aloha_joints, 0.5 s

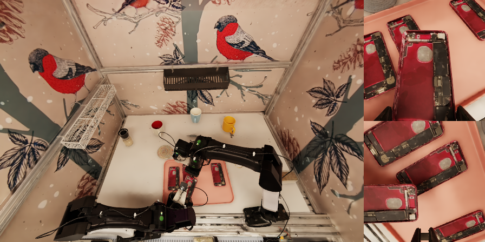R joints 58 109 95 -70 1 0, 208 17 131, 5 7 -100, 84 -54 1, 9. L joints -91 60 25 -27 -39 -51, 103 83 79, 62 -35 -70, -50 -86 -1, 66. Camera -104 80 863, 67 -4 -74, -11 -99 -4
[-1.592, 1.055, 0.430, -0.466, -0.673, -0.885, 0.71, 1.006, 1.911, 1.666, -1.229, 0.024, 0.003, 0.10]

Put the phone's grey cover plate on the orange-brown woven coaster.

[-1.592, 1.055, 0.430, -0.466, -0.673, -0.885, 0.27, 0.701, 2.120, 1.854, -1.243, 0.015, -0.239, 0.06]
